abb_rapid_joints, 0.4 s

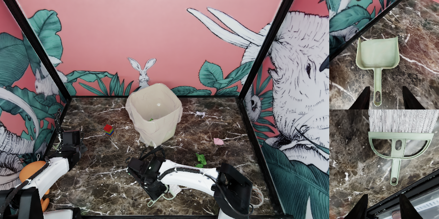R joints 66 97 70 -56 -2 113, 124 -5 82, 0 11 -99, -73 -68 -8, 46. L joints 3 75 37 -12 -25 -30, 324 384 94, 56 44 -71, 65 -76 4, 46. Camera -104 -57 912, 63 -1 -78, -1 -100 0
T_ROB_R: MoveAbsJ [66.4,97.5,69.9,-56.5,-1.9,113.0], vmax, fine, tool0;
T_ROB_R: g_MoveTo 45.9;
T_ROB_L: MoveAbsJ [2.7,74.9,36.8,-11.8,-25.4,-29.5], vmax, fine, tool0;
T_ROB_L: g_MoveTo 46.1;

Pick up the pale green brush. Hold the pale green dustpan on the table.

T_ROB_R: MoveAbsJ [67.2,99.7,67.9,-57.0,-3.0,115.5], vmax, fine, tool0;
T_ROB_R: g_MoveTo 45.5;
T_ROB_L: MoveAbsJ [3.9,78.2,35.6,-10.2,-27.6,-30.9], vmax, fine, tool0;
T_ROB_L: g_MoveTo 45.7;
